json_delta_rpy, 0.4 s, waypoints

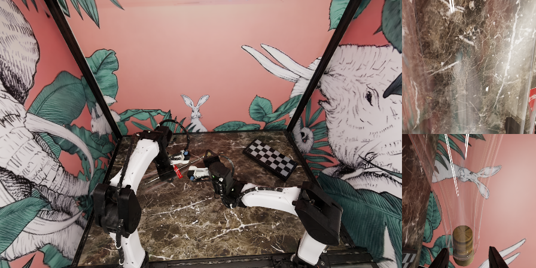R 392 15 222, 98 14 -17, 13 27 95, 42. L 338 206 171, 2 -9 -100, -94 -34 1, 73. Camera -83 79 850, 70 -4 -72, -5 -100 0

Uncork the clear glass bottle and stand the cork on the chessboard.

{"right": {"position": {"x": 3.5, "y": 0.5, "z": -2.6}, "rotation": {"roll": -0.1, "pitch": 0.5, "yaw": 0.3}}, "left": {"position": {"x": -0.4, "y": 0.1, "z": -0.5}, "rotation": {"roll": 0.1, "pitch": 0.2, "yaw": 0.1}, "grip": 0.33}}
